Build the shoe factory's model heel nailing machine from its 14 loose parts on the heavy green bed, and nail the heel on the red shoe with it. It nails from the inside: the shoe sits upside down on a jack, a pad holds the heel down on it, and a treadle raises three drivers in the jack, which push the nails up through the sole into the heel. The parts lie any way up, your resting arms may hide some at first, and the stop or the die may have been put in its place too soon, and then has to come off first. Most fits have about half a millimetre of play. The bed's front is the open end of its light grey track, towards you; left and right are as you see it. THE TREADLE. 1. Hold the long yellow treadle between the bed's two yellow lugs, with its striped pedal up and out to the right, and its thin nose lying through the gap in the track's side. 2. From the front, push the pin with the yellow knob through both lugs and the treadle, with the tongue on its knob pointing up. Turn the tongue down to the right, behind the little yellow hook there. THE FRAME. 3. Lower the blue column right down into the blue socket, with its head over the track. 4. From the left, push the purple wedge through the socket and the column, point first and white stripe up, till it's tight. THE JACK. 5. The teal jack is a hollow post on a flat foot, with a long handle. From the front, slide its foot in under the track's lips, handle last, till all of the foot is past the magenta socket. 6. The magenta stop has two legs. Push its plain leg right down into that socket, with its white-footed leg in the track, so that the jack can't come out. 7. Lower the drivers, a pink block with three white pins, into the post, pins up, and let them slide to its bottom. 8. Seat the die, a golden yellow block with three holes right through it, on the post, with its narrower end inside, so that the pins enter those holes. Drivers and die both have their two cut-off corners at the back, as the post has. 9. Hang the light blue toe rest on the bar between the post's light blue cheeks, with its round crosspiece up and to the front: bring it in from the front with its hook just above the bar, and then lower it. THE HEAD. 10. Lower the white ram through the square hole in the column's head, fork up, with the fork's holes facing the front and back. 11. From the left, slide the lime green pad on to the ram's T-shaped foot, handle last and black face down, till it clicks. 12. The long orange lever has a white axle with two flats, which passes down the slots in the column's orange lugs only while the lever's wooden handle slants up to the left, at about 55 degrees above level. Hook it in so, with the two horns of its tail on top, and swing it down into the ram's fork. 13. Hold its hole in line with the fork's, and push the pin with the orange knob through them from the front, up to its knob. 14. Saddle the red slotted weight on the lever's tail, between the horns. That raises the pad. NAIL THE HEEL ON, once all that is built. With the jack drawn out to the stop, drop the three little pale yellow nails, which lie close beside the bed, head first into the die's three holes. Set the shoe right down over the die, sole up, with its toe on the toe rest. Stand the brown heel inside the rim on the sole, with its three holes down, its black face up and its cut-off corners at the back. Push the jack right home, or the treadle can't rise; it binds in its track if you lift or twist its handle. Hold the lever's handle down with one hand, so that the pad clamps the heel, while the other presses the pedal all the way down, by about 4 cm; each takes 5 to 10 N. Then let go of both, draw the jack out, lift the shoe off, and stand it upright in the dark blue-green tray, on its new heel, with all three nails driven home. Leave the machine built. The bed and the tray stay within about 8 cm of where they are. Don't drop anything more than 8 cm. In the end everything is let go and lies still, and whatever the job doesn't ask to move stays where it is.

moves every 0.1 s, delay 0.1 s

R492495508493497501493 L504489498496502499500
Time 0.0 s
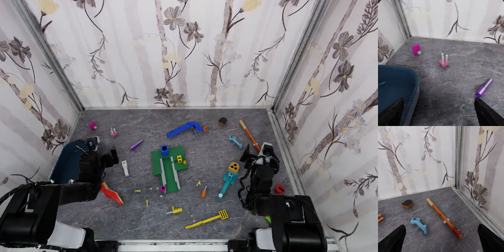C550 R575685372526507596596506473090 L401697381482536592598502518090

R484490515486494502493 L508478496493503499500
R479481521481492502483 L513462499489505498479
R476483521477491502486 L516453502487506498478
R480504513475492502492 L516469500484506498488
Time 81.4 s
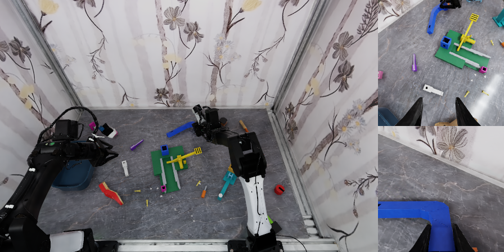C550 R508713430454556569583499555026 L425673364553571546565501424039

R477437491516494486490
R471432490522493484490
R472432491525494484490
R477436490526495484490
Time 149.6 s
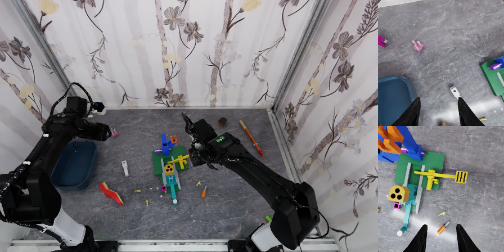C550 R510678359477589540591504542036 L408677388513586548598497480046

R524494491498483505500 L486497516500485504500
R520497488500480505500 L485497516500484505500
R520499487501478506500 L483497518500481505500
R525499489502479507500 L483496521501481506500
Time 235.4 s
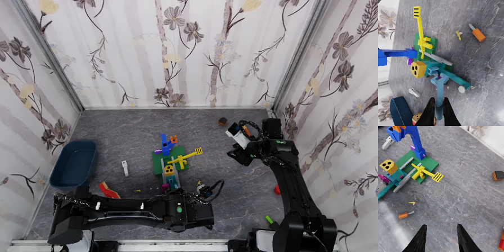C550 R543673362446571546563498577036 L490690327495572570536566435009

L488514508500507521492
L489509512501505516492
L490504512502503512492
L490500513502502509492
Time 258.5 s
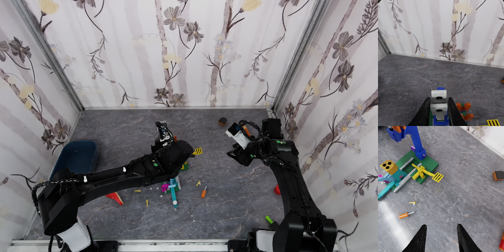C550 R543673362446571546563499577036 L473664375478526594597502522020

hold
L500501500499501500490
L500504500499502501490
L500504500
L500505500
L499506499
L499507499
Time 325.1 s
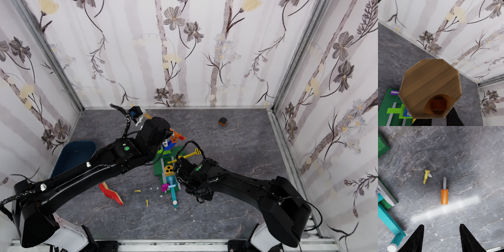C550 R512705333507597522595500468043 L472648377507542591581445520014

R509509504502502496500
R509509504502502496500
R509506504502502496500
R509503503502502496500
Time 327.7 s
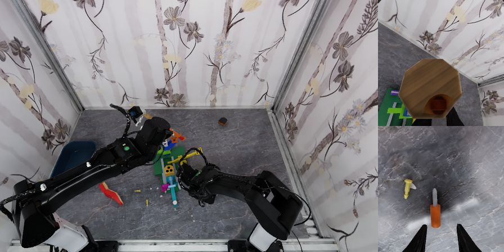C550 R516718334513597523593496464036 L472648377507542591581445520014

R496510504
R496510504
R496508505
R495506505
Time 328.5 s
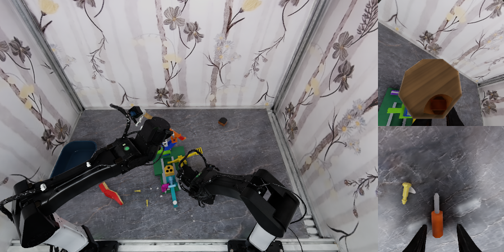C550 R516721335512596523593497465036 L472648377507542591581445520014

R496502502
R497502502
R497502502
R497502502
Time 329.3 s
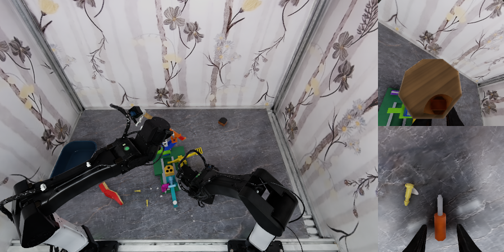C550 R515722336511596524594498466036 L472648377507542591581445520014

R499500500500500500464
R500500500500500500464
R500500500500500500485
R500500500500500500488
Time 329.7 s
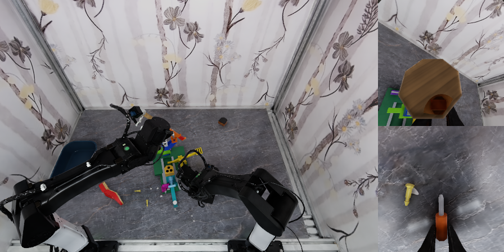C550 R515722336511596524594498466012 L472648377507542591581445520014

R499500500500500500488
R500500500500500500488
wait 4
R500491500
R500482500
R498466501500500501490
R496452503501499504490
R489445509503495510490
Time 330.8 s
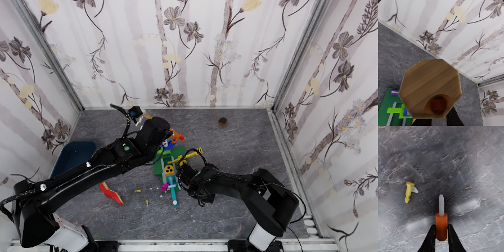C550 R515718336512596524594497466012 L472648377507542591581445520014

R486447511503491515490
R483455512503487517490
R479460514504484519490
R475462516507482520490
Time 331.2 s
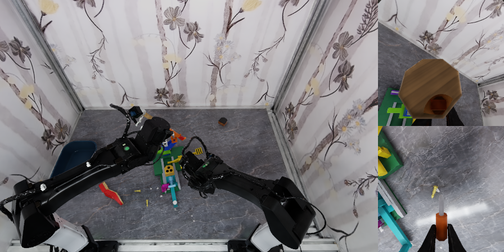C550 R512705340498596529596510472012 L472648377507542591581445520014

R472460519510482522490
R469456522514481523490
R469454524516481523490
R471452524518481521490
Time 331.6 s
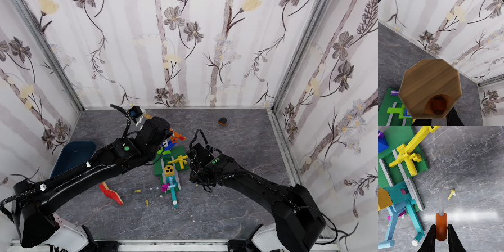C550 R508697345479592533596526487012 L472648377507542591581445520014

R472451523520481520490
R474450522521481519490
R476448521523481519490
R481459516518485515490
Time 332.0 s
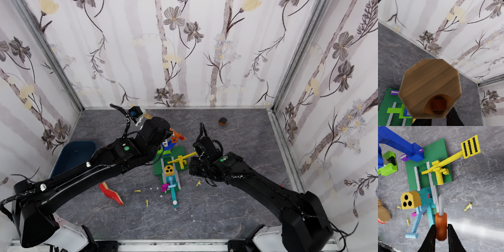C550 R504688351461583541591540505012 L472648377507542591581444520014

R484469509513489512490
R486478504509492509490
R489482502507495507490
R491482503506496507490
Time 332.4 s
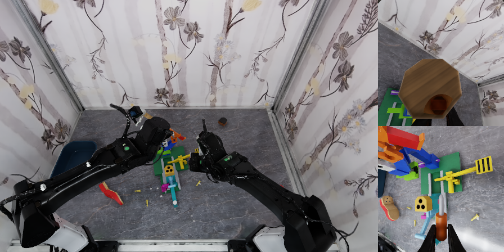C550 R502684354453577544588544516012 L472648377507542591581444520014

R491482503506497507490
R492484502505497506490
R495489502503498504490
R497495501
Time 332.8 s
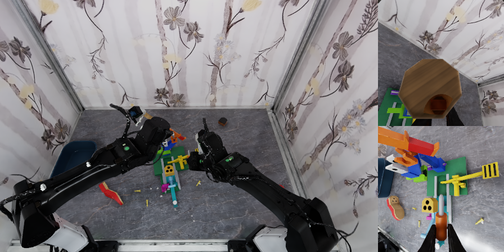C550 R501681355449572546585548520012 L472648377507542591581444520014

hold
hold
hold
hold
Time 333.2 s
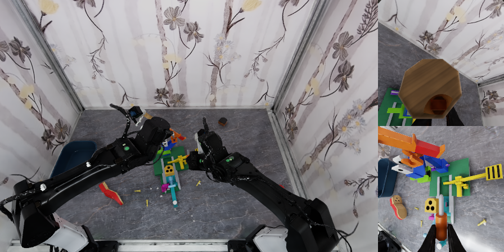C550 R500680355447571546585549522012 L472648377507542591581444520014

L500502501500501499490
L500505501
L500506501
L499507501
L498510501
L498512501
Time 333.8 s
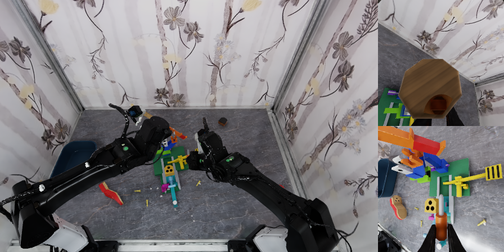C550 R500680355447571546585549521012 L473647377509541591580442518014

L498512501
L498512500
L498510500
L499507500
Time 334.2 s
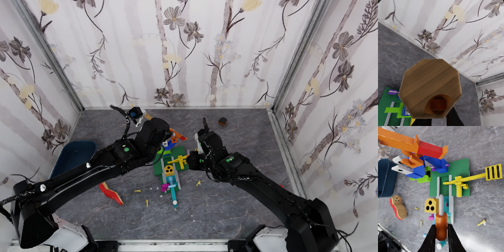C550 R500680355447571546585549521012 L473649377509542591580443518014

L499503501
hold
hold
L499501500
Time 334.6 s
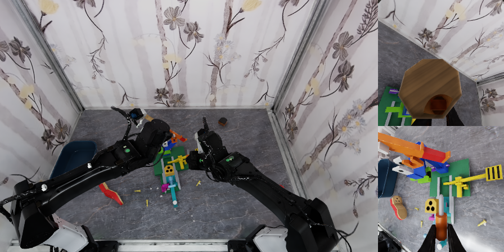C550 R500680355447571546585549522012 L473650377509542590580443518014

L499502500
L499502500
L499502500
L499502500
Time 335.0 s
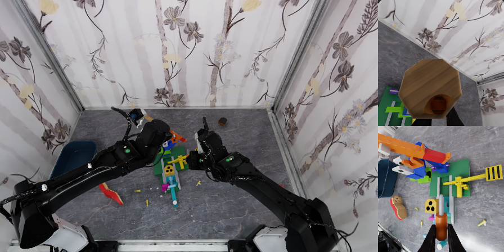C550 R500680355447571546585549522012 L473651376509542590580444518014

L499502500
L499503500
L499502500
L499502501
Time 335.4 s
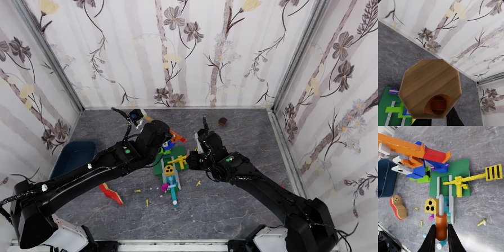C550 R500680355447571546585549521012 L473651376509541591580443518014

L499502500
L499502500
L499502500
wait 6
L499503500
L499505500
L499508500
L499509500
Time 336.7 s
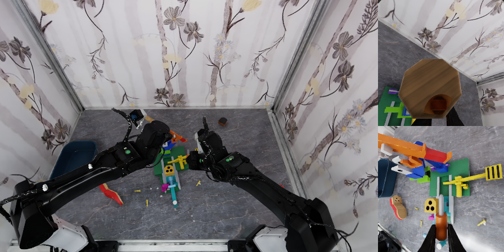C550 R500680355447572546585549521012 L473652377509541591580443518014

L499511500
L499511500
L499511500
L501509500
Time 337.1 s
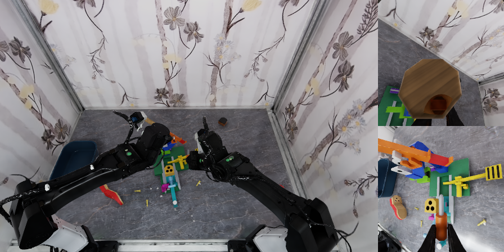C550 R500680355447572546585549521012 L472655377508542590581444519014

L502507500
L502507500
L503507500
L503507500
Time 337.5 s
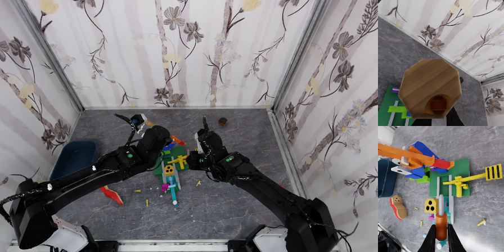C550 R500680355447572546585549521012 L472658376508542590581444519014

L502508500
L502508500
L502506500
L502503500
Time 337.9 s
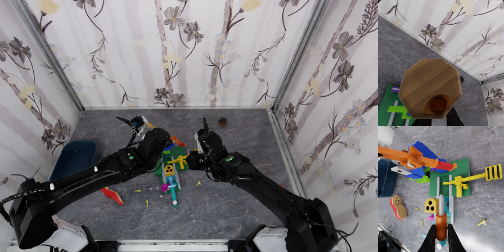C550 R500680355447572546585549521012 L472660376508542591581444519014

L502501500
L502501500
L502501500
L502501500
L502501500
L502501500
L502501500
L502501500
L502501500
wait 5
R500500500500500500507 L498503500501501496507
L496505500502502494500
L493507498503502488500
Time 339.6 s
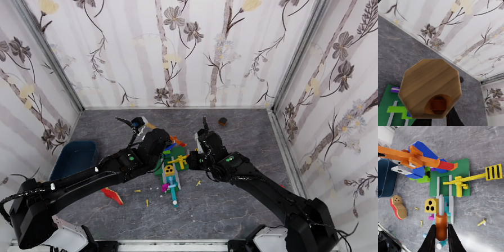C550 R500680355447572546585549521013 L472661377509540591580442518014

L491509497502502484500
L490510497503502481500
L491511498503502480500
L491512498503501479500
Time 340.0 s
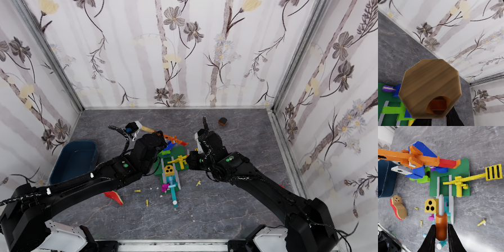C550 R500680355447572546585549521013 L470663376516534593569429514014

L492513498503501478500
L492513498503501478500
L493513498503502478500
L494513498503502478500
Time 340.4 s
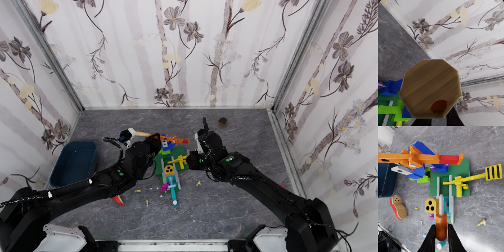C550 R500680355447572546585549521013 L467667376523525594551415510014

L494513498503502478500
R492499502498499499500 L495513498504501478500
R484497503495497499500 L497514499504501478500
R477496504492495498500 L498514499504501477500
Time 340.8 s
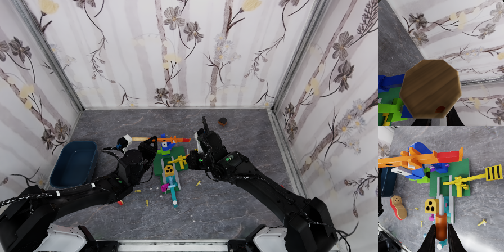C550 R499679356448572545585549521013 L465671375528515595531405506014

R474498501490494497500 L497514500504501477500
R472500496488493497500 L498513500504501477500
R472502494486492497500 L498513500504501478500
R475503493486493496500 L499511500503501481500
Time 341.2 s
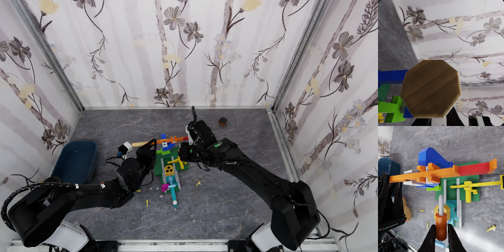C550 R491676360447576538585548521013 L465676375530504595509400501014

R479504492487493497500 L499508500503501485500
R483505489488494497500 L499506500502501489500
R490506487491495497500 L499503500501501493500
R491505488492495498500 L499503500501501494500
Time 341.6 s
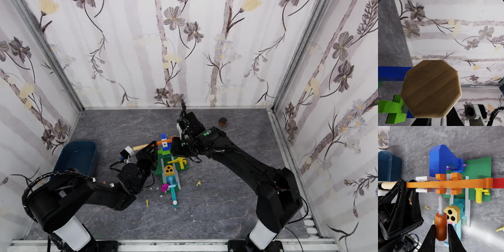C550 R484675362448580529585548520013 L465678375530497595495400498014

R491505488492496498500 L499502500501501495500
R489503491493496498500 L499503500501501494500
R489504491493496498500 L499502500501501495500
R489504490493496498500 L499502500501501495500
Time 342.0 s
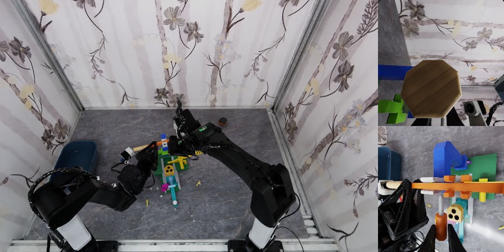C550 R482675362448582525585548520013 L465679375530495595491400497014

R490504490493496498500 L499502500501501495500
R493505490494496499500 L499502500501501495500
R495505490495496499500 L499501500500501496500
R495505489496496500500
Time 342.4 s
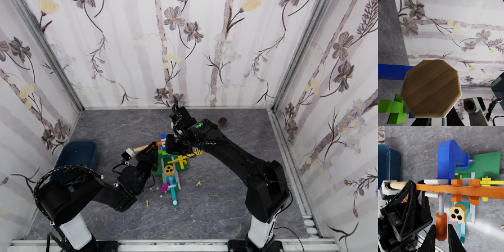C550 R480675362449583521586547519013 L465680375530493595488401497014

R495504490496497500500
R495504490497497500500
R496504491497497500500
R496504492497497500500
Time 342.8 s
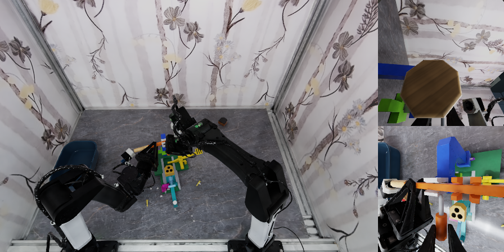C550 R480675361449584520586547519013 L465680375530493595486401497014

R497503494498498500500
R500502497
hold
hold
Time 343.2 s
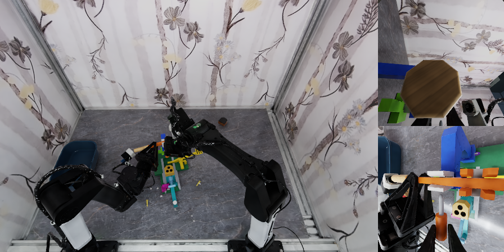C550 R479676360448584517585548520013 L465680375531493595486401497014

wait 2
R499501502
R497501502501500500500
R497501503
R497501504
R497501504
R497500505
R497499505
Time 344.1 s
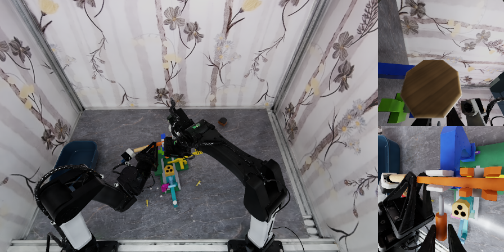C550 R478677359449584516585548520013 L465680375531493595486401497014

R497498505
R497498506
R498498506
R498499505
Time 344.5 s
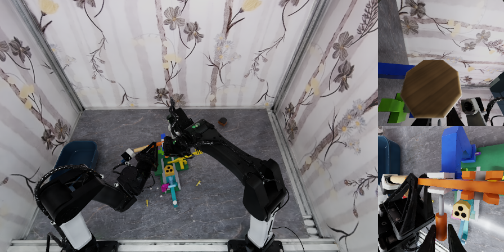C550 R478676360449584516585548520013 L465680375531493595486401497014

R499499504
R499499505
R499499505
R500500506
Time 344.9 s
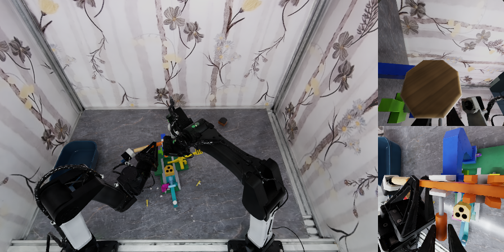C550 R477676361448584517585548520013 L465680375531493595486401497014

R500500506
R500500506
R500500504
R501500504
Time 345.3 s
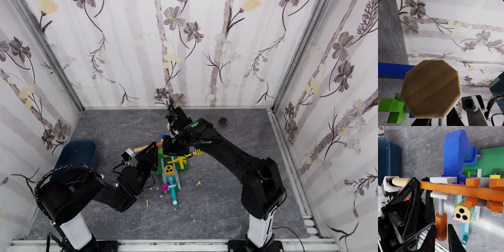C550 R477676361449584517585548520013 L465680375531493595486401497014

R501500504
R501500504
R500500503
R500500503
R500500503
R500499503
R500499503
R500499502
R500499502
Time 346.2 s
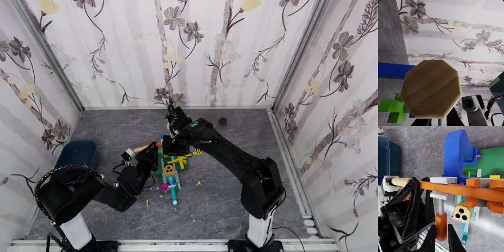C550 R477676361449584516585548521013 L465680375531493595486401497014

R500499502
R499499502
hold
hold
hold
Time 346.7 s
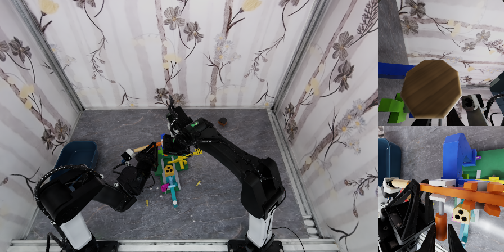C550 R477676362448584517585548521013 L465680375531493595486401497014

R499499501501500501500
R499499503
R499499505502501501500
R499498506
R499498508
R499498508502501501500
R499497509
R499496509
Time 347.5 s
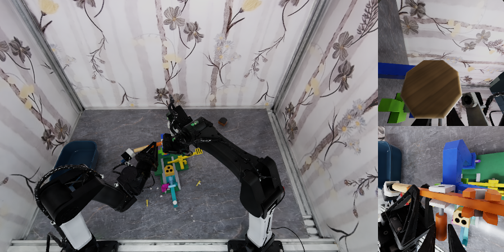C550 R477676364448584518585548520013 L465680375531493595486401497014

R499496509
R499496508
R499496508
R499496508502500500500
